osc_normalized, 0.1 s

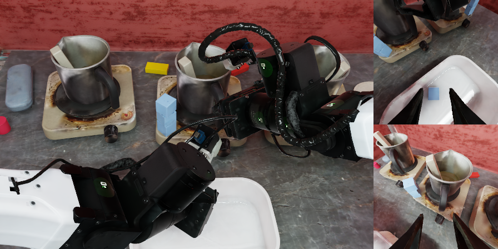R 359 -59 159, 71 41 -57, 51 -86 1, 48. L 211 -3 108, 60 -45 -66, -58 -82 3, 41. Camera -85 29 599, 67 -2 -74, 0 -100 2

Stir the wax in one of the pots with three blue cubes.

[0.002, -0.003, 0.000, 0.004, -0.016, -0.013, -0.06, 0.031, 0.013, 0.054, -0.001, -0.006, -0.022, 0.09]
